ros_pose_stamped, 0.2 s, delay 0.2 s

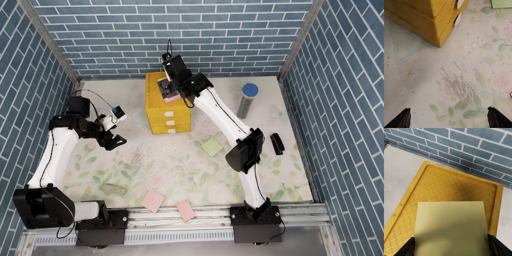R 457 18 296, 67 31 -68, 42 -91 1, 74. L 289 232 201, 30 -47 -83, -82 -57 2, 84. Camera -144 -44 986, 50 -2 -87, -3 -100 0
right_pose: {position: {x: 0.4571, y: 0.0176, z: 0.2959}, orientation: {x: -0.894, y: -0.201, z: -0.391, w: 0.083}}
right_gripper: {position: 0.0742}
left_pose: {position: {x: 0.2895, y: 0.2318, z: 0.2012}, orientation: {x: 0.848, y: -0.441, z: 0.256, w: 0.146}}
left_gripper: {position: 0.0838}

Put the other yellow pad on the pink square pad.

right_pose: {position: {x: 0.4568, y: 0.0180, z: 0.2681}, orientation: {x: -0.895, y: -0.204, z: -0.389, w: 0.083}}
right_gripper: {position: 0.0334}
left_pose: {position: {x: 0.2894, y: 0.2316, z: 0.2012}, orientation: {x: 0.847, y: -0.441, z: 0.256, w: 0.146}}
left_gripper: {position: 0.0832}
